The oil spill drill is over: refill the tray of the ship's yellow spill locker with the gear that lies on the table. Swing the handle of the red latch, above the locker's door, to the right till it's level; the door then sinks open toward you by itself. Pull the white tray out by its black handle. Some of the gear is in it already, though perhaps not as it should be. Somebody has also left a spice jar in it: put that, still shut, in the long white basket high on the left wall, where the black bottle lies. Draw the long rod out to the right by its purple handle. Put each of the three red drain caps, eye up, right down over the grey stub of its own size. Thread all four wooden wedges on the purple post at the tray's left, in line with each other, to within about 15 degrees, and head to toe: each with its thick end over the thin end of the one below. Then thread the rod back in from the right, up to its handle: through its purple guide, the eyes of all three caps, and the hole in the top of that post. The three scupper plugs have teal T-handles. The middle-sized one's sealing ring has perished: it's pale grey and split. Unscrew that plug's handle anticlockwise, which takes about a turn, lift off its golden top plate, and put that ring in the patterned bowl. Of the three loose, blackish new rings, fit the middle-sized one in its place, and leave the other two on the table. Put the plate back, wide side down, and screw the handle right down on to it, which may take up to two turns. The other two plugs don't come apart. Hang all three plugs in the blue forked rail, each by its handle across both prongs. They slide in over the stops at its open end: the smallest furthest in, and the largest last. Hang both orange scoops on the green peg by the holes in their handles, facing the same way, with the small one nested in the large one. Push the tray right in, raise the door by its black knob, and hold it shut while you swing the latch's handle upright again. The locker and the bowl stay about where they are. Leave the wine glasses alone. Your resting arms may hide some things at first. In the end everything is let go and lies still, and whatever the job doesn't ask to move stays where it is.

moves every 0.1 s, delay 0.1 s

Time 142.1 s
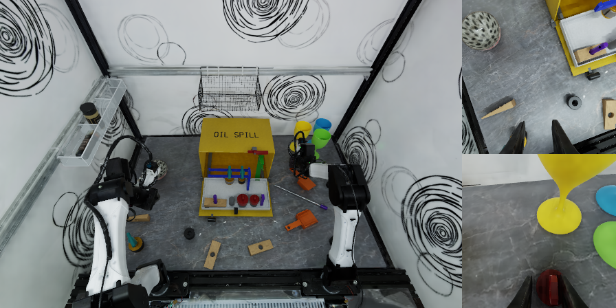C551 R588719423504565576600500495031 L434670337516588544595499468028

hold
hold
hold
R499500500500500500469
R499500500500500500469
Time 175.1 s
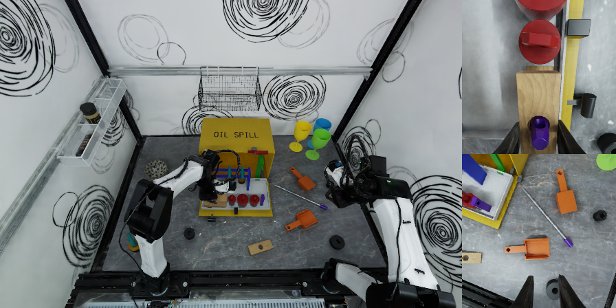C551 R592671341483589543593500537027 L484709356519598501501501400036

L500525499
L499525498
L499523498
L499521498
L499519498497499501490
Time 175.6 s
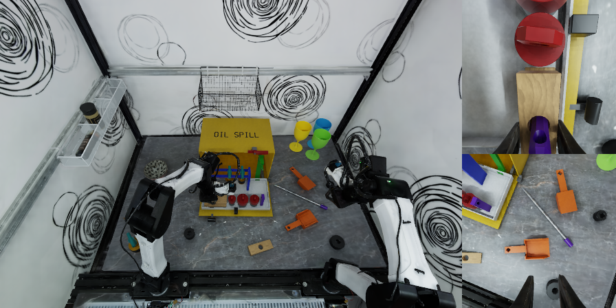C551 R592671341483589543593500537027 L484711356519598502501501400036

L499518497497499501490
L499515497
L500508498
L500502499
L500502499
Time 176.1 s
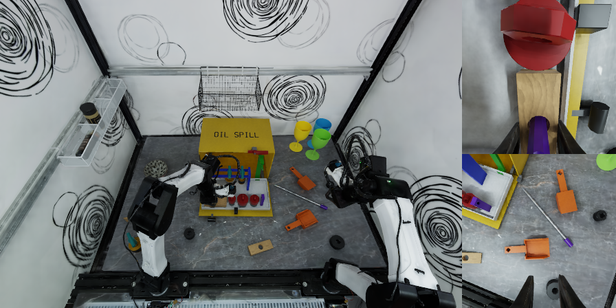C551 R592671341483589543593500537027 L483715356518598500501500400036

L500502499
L500502499
L500502499
L500502499
L500501500
L500500501500500500490
L500500501500500500523
L500500501500500500523
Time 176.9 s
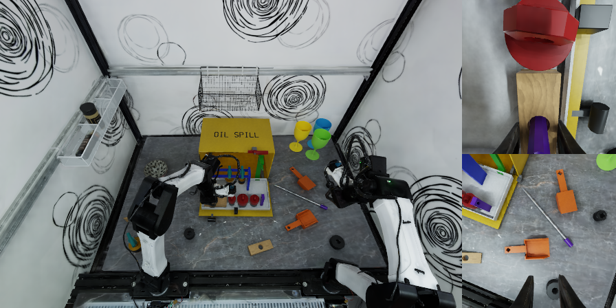C551 R592671341483589543593500537027 L484716356518598500502500400039

L500500501500500500516
L499498496
L498497496
L498497496
L497494495
L497491494
L494482490497501502500
L491473487495501502500
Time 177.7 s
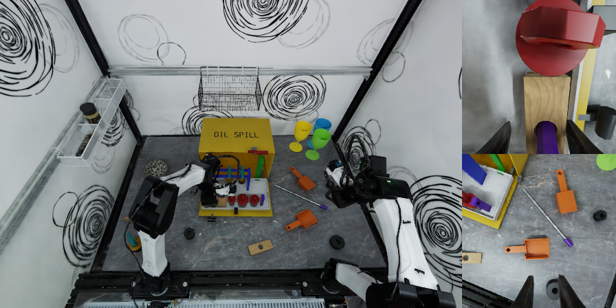C551 R592671341483589543593500537027 L484716357518598502502501400058

L488462486495501502500
L488453488497501501500
L493445498502498499500
L497441503505496498500
L513455497507493497500
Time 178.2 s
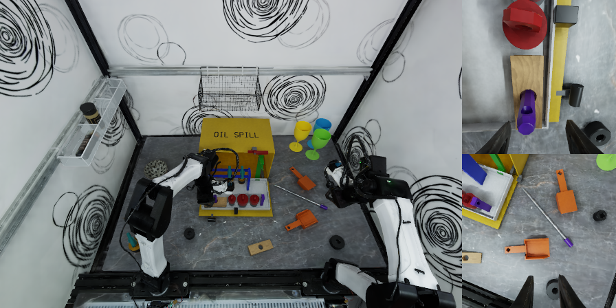C551 R592671341483589543593500537027 L481705353515599494503494400058

L526470489508491496500
L531483485507491496500
L533493481506491497500
L531498482506489497500
L531500484507489497500
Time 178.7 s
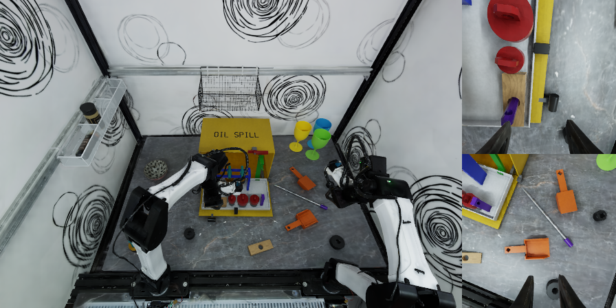C551 R592671341483589543593500537027 L490698345516599497510495401058

L533499483508489496500
L534499485508489496500
L534500484508488495500
L525496494508490495500
L525497493508491495500
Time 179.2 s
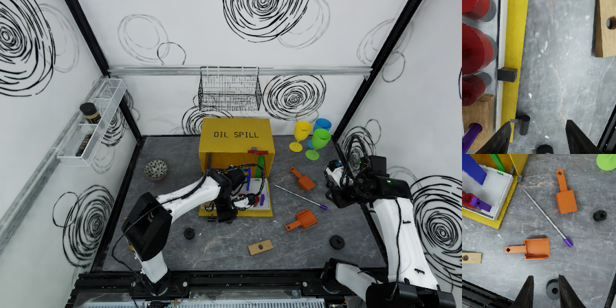C551 R592671341483589543593500537027 L501703332514599498518495402058

L529497491508491495500
L533500485507491495500
L527498490507493495500
L526500491506492495500
L527503489506492495500
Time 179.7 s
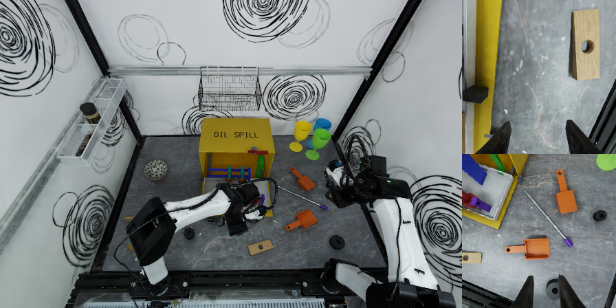C551 R592671341483589543593500537027 L510705323515599500523496403058

L527505489505493496500
L531508484504494496500
L530510487504493496500
L524507493504494496500
L523505494505495496500
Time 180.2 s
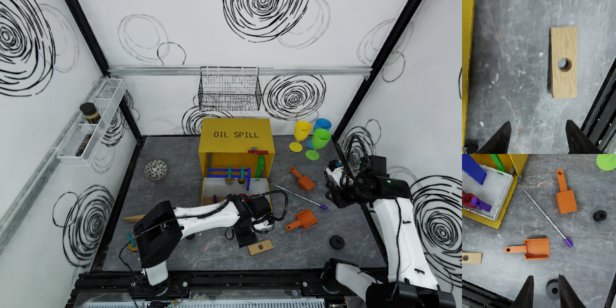C551 R592671341483589543593500537027 L518709314515599501528497404058

L521504497505495496500
L521505497505495497500
L518503500504496496500
L518501502505497496500
L518498504505497495500
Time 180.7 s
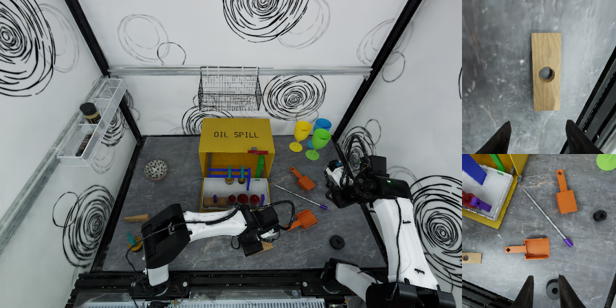C551 R592671341483589543593500537027 L522712309513599501531497405058

L519499503505498495500
L519498503505498495500
L519497504505498494500
L519496504505499494500
L519496504505500495500
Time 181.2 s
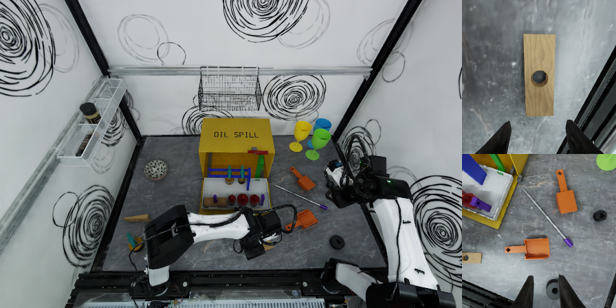C551 R592671341483589543593500537027 L523714306512599501533497406058

L518496505505500495500
L517495507505500495500
L515493509505499494500
L515493510505499494500
L515493510505499494500
L515493510505500494500
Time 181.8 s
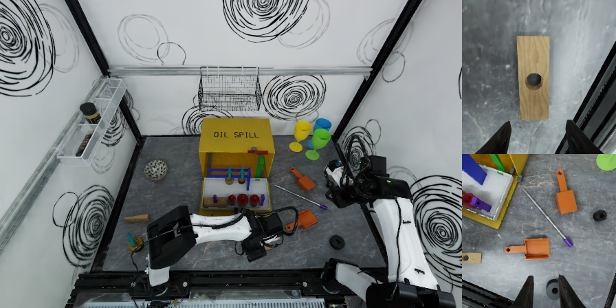C551 R592671341483589543593500537027 L524715305512599501533497406058

L513493508505500495500
L509495506503500497500
L505498503
hold
hold
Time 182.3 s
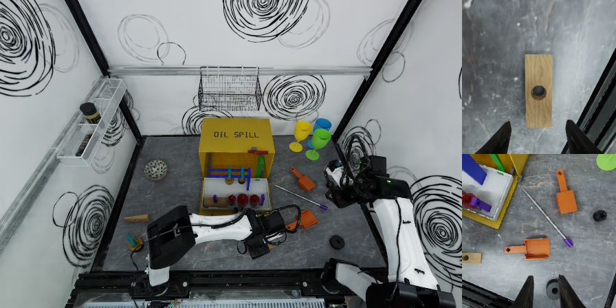C551 R592671341483589543593500537027 L528713308516599505533499406058

L499501499
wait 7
L498501499
hold
L501504500500500499500
L503508500
L505515501501500498500
L506520501
L505521501
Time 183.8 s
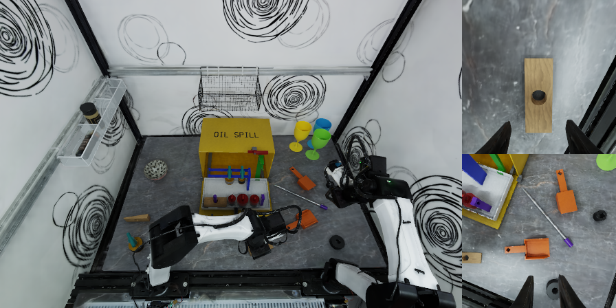C551 R592671341483589543593500537027 L529715308517598505533499405058

L502519501
L501517501
L499515501
L499515501
L498512500
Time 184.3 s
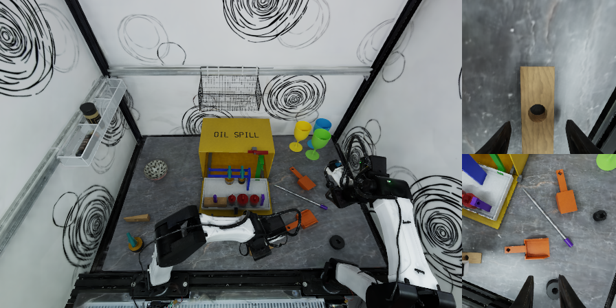C551 R592671341483589543593500537027 L531720308518598506532499405058

L496512500500500501500
L494512499
L494511499
L494510499
L496507500
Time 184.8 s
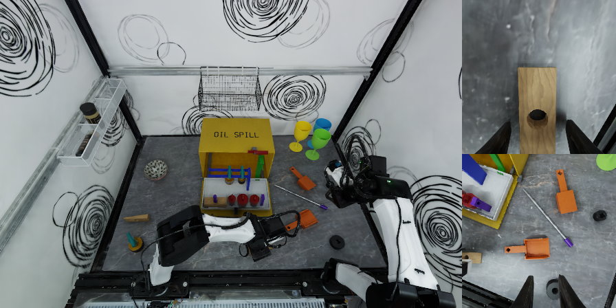C551 R592671341483589543593500537027 L531723308518598505532499405058

L496506500
L495506499
L495506499
L496505500
L499503500
